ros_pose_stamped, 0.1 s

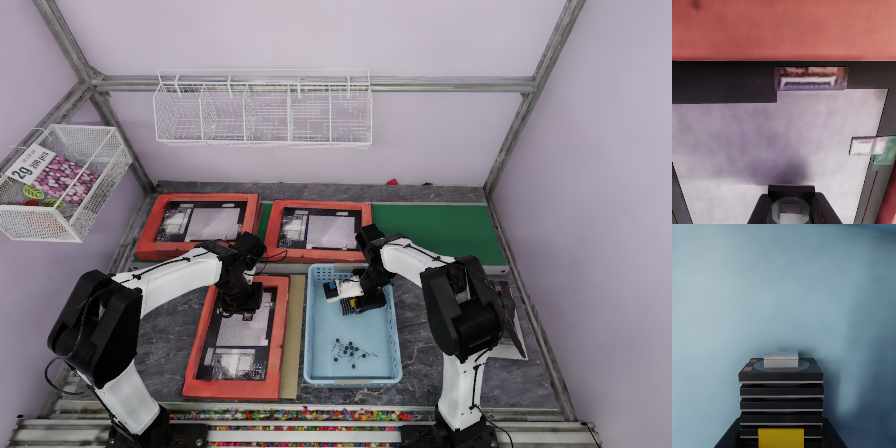R 312 -120 23, -7 31 -95, 98 22 0, 36. L 283 156 42, 3 -4 -100, -1 -100 4, 24. Camera -108 -61 873, 63 0 -78, 0 -100 1
right_pose: {position: {x: 0.3116, y: -0.1202, z: 0.0229}, orientation: {x: -0.616, y: -0.771, z: -0.100, w: 0.128}}
right_gripper: {position: 0.0357}
left_pose: {position: {x: 0.2830, y: 0.1563, z: 0.0419}, orientation: {x: 1.000, y: -0.005, z: 0.017, w: 0.018}}
left_gripper: {position: 0.0238}

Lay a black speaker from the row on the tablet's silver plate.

right_pose: {position: {x: 0.3114, y: -0.1203, z: 0.0229}, orientation: {x: -0.616, y: -0.771, z: -0.100, w: 0.128}}
right_gripper: {position: 0.0255}
left_pose: {position: {x: 0.2721, y: 0.1647, z: 0.0358}, orientation: {x: 1.000, y: -0.005, z: -0.005, w: 0.001}}
left_gripper: {position: 0.0134}
